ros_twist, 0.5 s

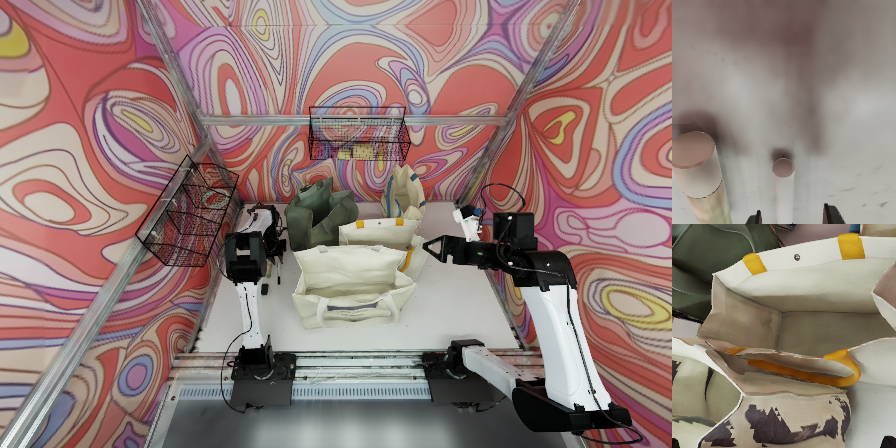R 234 -209 349, 57 54 -62, 24 -83 -50, 92. L 377 316 37, -27 -4 -96, 17 -99 0, 25. Camera -124 67 893, 63 1 -77, 0 -100 -1

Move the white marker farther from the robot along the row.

right_twist: {linear: {x: 0.000, y: 0.000, z: 0.000}, angular: {x: 0.00, y: 0.00, z: 0.00}}
right_gripper: {position: 0.092}
left_twist: {linear: {x: -0.004, y: 0.001, z: -0.042}, angular: {x: 0.00, y: 0.00, z: 0.00}}
left_gripper: {position: 0.026}
